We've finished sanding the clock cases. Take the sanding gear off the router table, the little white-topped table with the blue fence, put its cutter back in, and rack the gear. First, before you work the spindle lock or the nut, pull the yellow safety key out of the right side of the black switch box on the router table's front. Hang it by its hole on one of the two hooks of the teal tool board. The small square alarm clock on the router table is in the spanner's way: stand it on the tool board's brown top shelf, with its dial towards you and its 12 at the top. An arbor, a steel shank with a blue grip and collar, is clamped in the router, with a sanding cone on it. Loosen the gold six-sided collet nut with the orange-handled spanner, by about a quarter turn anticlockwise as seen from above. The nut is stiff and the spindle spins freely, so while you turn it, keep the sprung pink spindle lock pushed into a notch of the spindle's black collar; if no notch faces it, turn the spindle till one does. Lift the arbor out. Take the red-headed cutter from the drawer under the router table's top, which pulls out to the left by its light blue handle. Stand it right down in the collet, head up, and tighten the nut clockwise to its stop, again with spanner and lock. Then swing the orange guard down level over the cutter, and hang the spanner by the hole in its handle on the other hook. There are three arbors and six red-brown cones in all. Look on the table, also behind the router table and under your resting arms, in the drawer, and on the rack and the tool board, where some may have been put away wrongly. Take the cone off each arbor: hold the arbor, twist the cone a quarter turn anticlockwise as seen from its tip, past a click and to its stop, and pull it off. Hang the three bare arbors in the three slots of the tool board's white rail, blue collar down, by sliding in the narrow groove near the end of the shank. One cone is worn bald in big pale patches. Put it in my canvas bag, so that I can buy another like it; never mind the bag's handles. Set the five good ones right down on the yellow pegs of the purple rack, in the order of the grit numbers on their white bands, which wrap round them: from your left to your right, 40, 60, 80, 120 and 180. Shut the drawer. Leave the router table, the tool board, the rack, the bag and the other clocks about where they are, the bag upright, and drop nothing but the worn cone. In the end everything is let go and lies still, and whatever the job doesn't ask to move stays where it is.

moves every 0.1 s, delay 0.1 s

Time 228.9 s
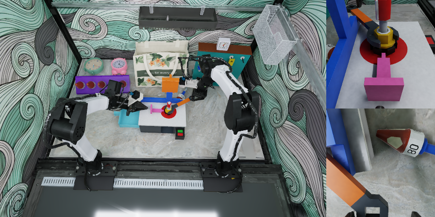C560 R544703387473596505522501597053 L482704370594535498497501400000

R500498499 L500500498
hold
hold
hold
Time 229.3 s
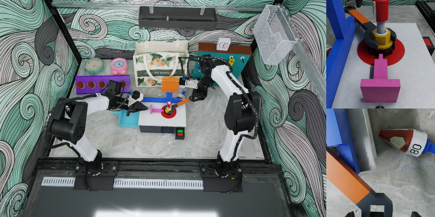C560 R544702387473596504522502597053 L482703369594535497497500400000

hold
R501497500503502499500 L504500501
R502494500505503499500 L508500502
R502497499504504499500 L511504502500500500500
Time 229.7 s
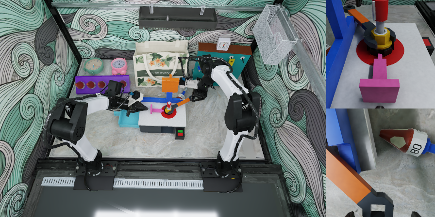C560 R544702386472596505522501597053 L483704368594535496496499400000

R503502500503505498500 L513508503499499501500
R501512502500504498500 L512509504
R500518503497503499500 L511509504
R500514505498502499500 L507501506503498501500
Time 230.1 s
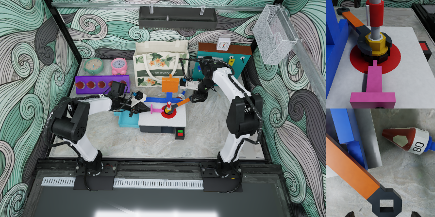C560 R544701384472596507525500597053 L486704367594533494495496400000

R500512506 L506496506505498501500
R501512505 L504496506505499501500
R501512505 L504496506505499501500
R501512505 L504497506506499501500
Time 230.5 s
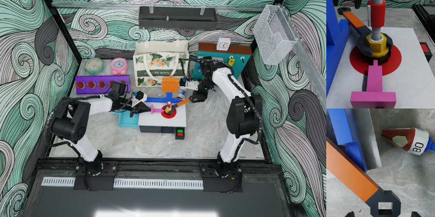C560 R544701384472596507525500597053 L487704367594533494496495400000

R501512505 L504496506506499501500
R501510504 L504497506506499501500
R501506503 L504497506506499501500
R501502502 L503496506505499501500
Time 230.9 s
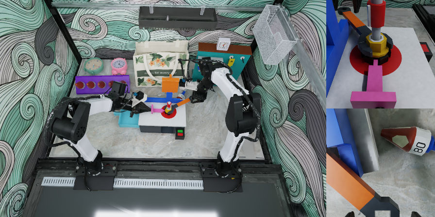C560 R544704385472596506526502597053 L487704367594534494496496400000

L503496505504499500500
L502496505504499500500
L502496505503499499500
L501496504
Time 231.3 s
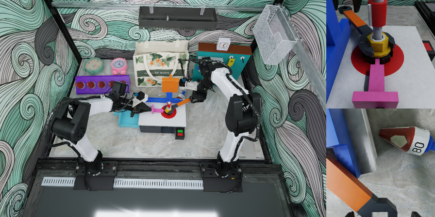C560 R544704386473596506526501596053 L487704368593535496496498400000

L501496503
L501495502
R500500499500500500460 L501496502
R500500499500500500460 L501496502
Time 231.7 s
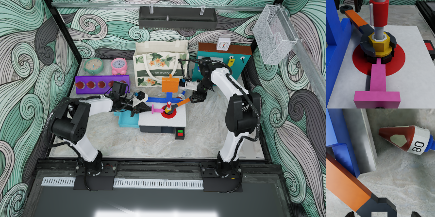C560 R544705386473596506526501596044 L487704368593536496497498400000

R500500499500500500465 L501496502
R500500500500500500474 L501496501
R500500500500500500474 L501496501
R500500500500500500474 L501496501
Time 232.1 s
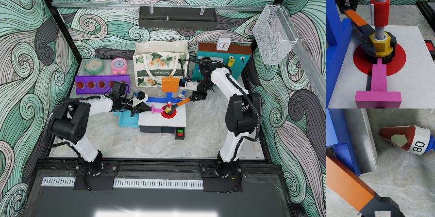C560 R544705385473596506527502596027 L487704368593536497497498400000

L501496501
L501496501
L501496501
L501496501
L501496501
L501496501
L501496501
L501496501
R504500494500507500490 L501496501
R508500489501514500490 L501496501
R510500480500521499490 L501496501
R511500475499526499490 L501496501
R510500472499527498490 L501496501
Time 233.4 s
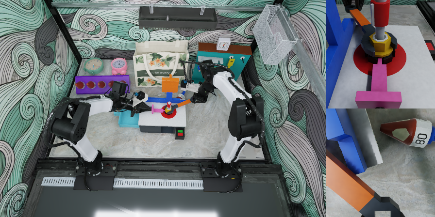C560 R545705381473596510538501593027 L487704368593536497497498400000

R509499472499528498490 L501496501
R506498472500527497490 L501496501
R504498472499527497490 L501496501
R502499471499528497490 L501496501
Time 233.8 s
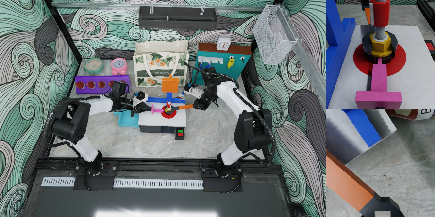C560 R548705372477596515560502580027 L487704368593536497497498400000

R501500470499529498490 L501496501
R500501467497530497490 L501496501
R499502464496530497490 L501496501
R497503465495530497490 L501496501
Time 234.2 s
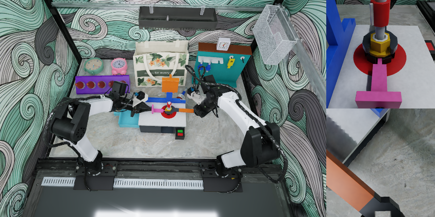C560 R548704362484597520578501562027 L487704368593536497497498400000

R496504466496530498490 L501496501
R494503467496530498490 L501496501
R493503468497530499490 L501496501
R491503470498530499490 L501496501
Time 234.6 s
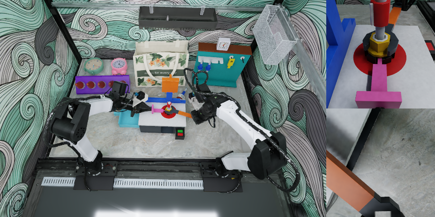C560 R545704353490597522592500540027 L487704368593536497497498400000

R490503471498530499490 L501496501
R486501475499530499490 L501496501
R482499479499530499490 L501496501
R481499481500530500490 L501496501
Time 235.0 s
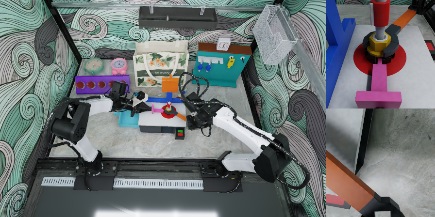C560 R540704344497597523599500514027 L487704368593536497497498400000

R480499482500530500490 L501496501
R479500483500529500490 L501496501
R477500484500528500490 L501496501
R478499489501523500490 L501496501
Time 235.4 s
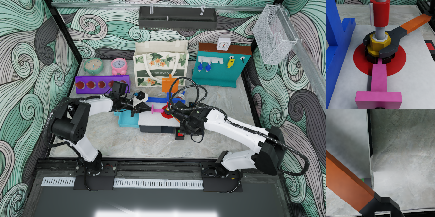C560 R533704337503597522599499489027 L487704368593536497497498400000

R480500492501518500490 L501496501
R487500497502511501490 L501496501
R493501500502506503490 L501496501
R497500502502503503490 L501496501
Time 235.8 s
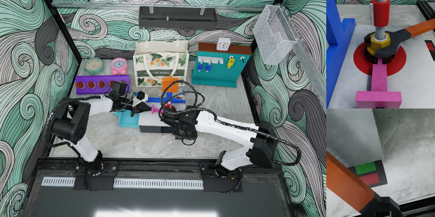C560 R528704334507597522596499473027 L487704368593536497497498400000

R497500502502502502490 L501496501
R498500502501502502490 L501496501
R498500502501502502490 L501496501
R498500502 L501496501
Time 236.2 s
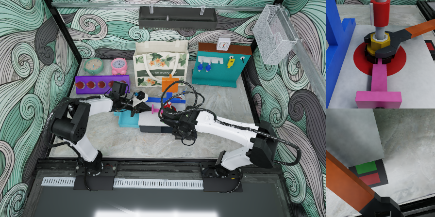C560 R527704334507597522596499472027 L487704368593536497497498400000

R498500502 L501496501
L501496501
L501496501
R497499500500504500490 L501496501
R495498498499507498490 L501496501
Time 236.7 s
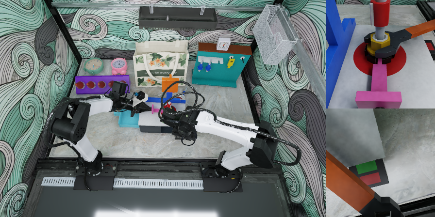C560 R527704334506597522596500471027 L487704368593536497497498400000

R494498498499508498490 L501496501
R492497499499509498490 L501496501
R493498499499508498490 L501496501
R492498498499508498490 L501496501
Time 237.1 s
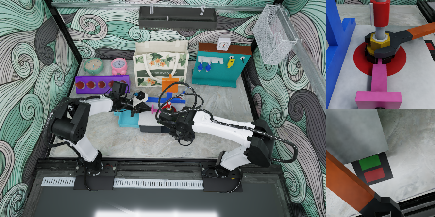C560 R525704333508598521594500465027 L487704368593536497497498400000

R494499498499506498490 L501496501
R494499498499505498490 L501496501
R494499498498505498490 L501496501
R493499497497506498490 L501496501
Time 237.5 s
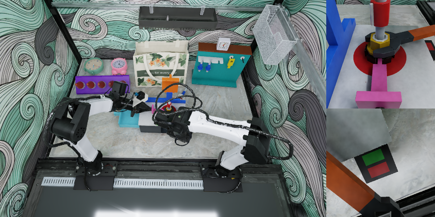C560 R522704332509598520591500459027 L487704368593536497497498400000

R494499497497505498490 L501496501
R494500497497505498490 L501496501
R494501496497505498490 L501496501
R492501495497506498490 L501496501
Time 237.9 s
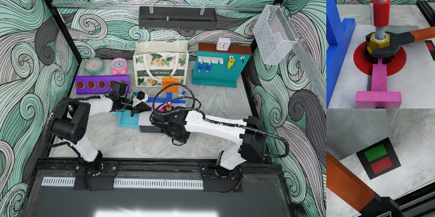C560 R521704331511598519589499454027 L487704368593536497497498400000

R493501496497506499490 L501496501
R491502496497508499490 L501496501
R489502496497509499490 L501496501
R487502496497511499490 L501496501
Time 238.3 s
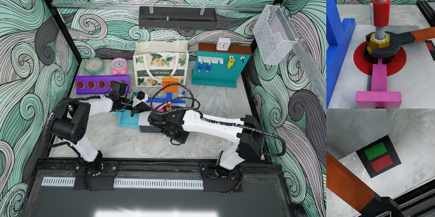C560 R520704331513598518588497452027 L487704368593536497497498400000

R500500500500500500490 L501496501
R500500500500500500490 L501496501
L501496501
R497499499 L501496501
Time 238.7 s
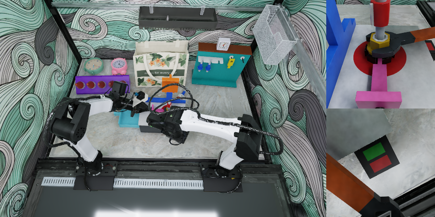C560 R520704331515597518587495451027 L487704368593536497497498400000

R497500499 L501496501
R502499500499497501490 L501496501
R508498501498493500490 L501495501
R514497494498491499490 L501496501
R518495487496489497490 L501496501
R518493479496493497490 L501496501
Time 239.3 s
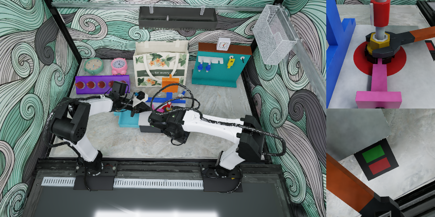C560 R521704331514597519589497454027 L487704368593536497497498400000

R520491472495497496490 L501495501
R518490469496497496490 L493491502502502497500
R516490469496497497490 L485487503502503496500
R513490477496488501490 L479484502501502495500
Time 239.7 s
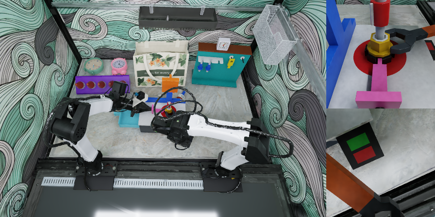C560 R524703325513598517590495457027 L487704368593536497497499400000

R511490485496480505490 L476482498499501494500
R514487494498470508490 L482467496496500491514
R514485499500462510490 L487453498493499489514
R520482510506456512490 L504441508493501488535
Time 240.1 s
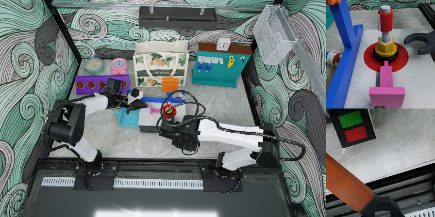C560 R527701319504599515596500473027 L482698371595533500498504400008

R525480519512452512490 L517436518494503488524
R531479531521454509490 L525437526493503490525
R532478539528458505490 L530441528493502492513
R533479547532465498490 L530458524490501495507
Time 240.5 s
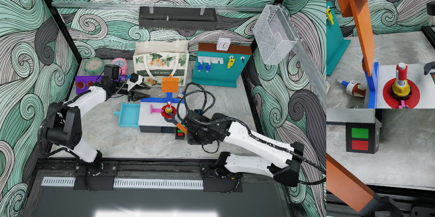C560 R538697326484596523599515507027 L488675378598522500498509400047

R532479552534471493490 L528472519489501496500
R535479558534476487490 L527491511489500499500
R537477563534479483490 L528503507491498500500
R542475569533479477490 L525509503492498501500
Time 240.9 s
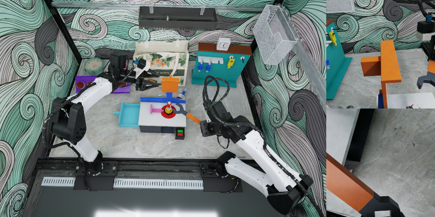C560 R553694341484587546597505525027 L498663382599517497495507400050

R544473574532478474490 L522510502494498501500
R547471576531475470490 L511511506494498502500
R548469577530473467490 L504512509495497502500
R549463576531469463490 L499512510495497502500
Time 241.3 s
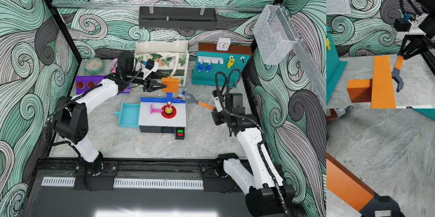C560 R571693361497577563592477532027 L506663380599516495495505400050

R549456577532467460490 L498511510496498502500
R550450577534465456490 L498511508496498502500
R550447577535463452490 L498511508496499502500
R549446575536462447490 L498510507496499502500
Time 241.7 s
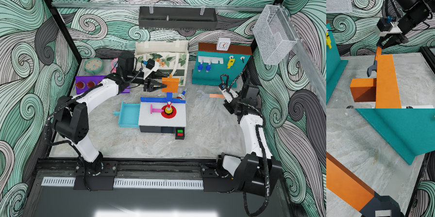C560 R589692381504565576570444544027 L506663381599517496496504400050

R549443574538461443490 L498507505497499501500
R542444570538462440490 L497503502
R537446565537464440490 L497501501
R525450554534469445490 L497501501
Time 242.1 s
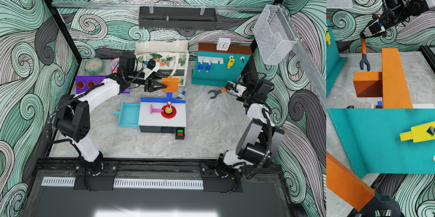C560 R607691401500545589526414544027 L506665382598517496496501400050

R517453545531474451490
R508458533526481462490
R505463525521486472490
R502466516516491481490
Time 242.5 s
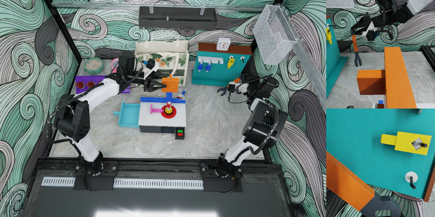C560 R613688413492527596484405526027 L506665383598517497497501400050

R502468510512494486490
R502470507510496490490
R503473506509497492490
R503474506508497493490
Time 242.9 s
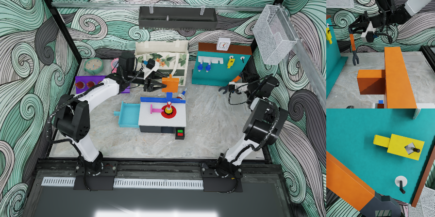C560 R613687415490522597476405519027 L506665383598517497497501400050

R503475506508497493490
R502479505507498494490
R501488503504499496490
R500496501
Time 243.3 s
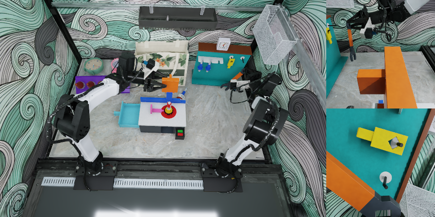C560 R613681416489517598470405513027 L506666383598518497497501400050

hold
hold
hold
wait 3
R501502506499502502490 L499497493511500499466
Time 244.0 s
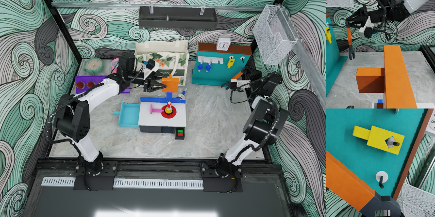C560 R613680417488516598469406511027 L506666383598518497496501400050

R501502513499504503490 L497496487522500498466
R504505518498506504490 L497495483533500497482
R503509521497506504490 L499490485541499495500
R503511520496505505490 L502491486545498495500
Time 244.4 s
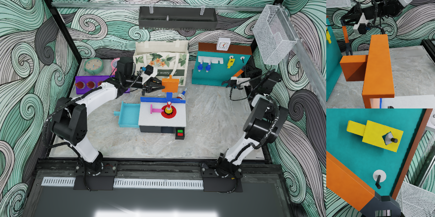C560 R614679420491515598470405512027 L503668379598518499496513401017

R505512519495505505490 L504493485545499495500
R504509514497505503490 L504494486546499495500
R503507511498504502490 L504494488546499495500
R502505507499504501490 L504495489546499495500
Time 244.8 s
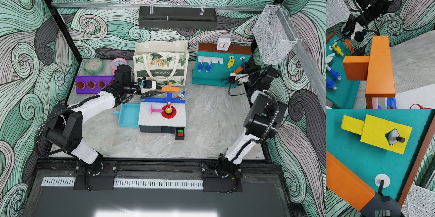C560 R615680426494517598471405514027 L503671373598517505496547412017

R503502507500504501490 L504496489546499495500
R502501507500503500490 L504497490546499494500
R501501507 L504497490546499494500
R500502505 L505503493545499495500
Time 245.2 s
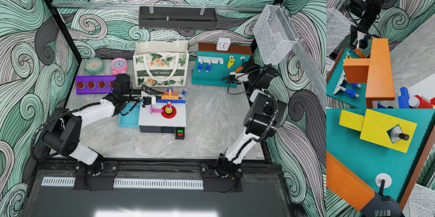C560 R616680427496517599471405515027 L503675369599513510497576435017

R499503503 L505508495543499496500
R499504503 L505509496541499496500
R498504503 L505511498538499497500
R498504502 L505510500533499497500
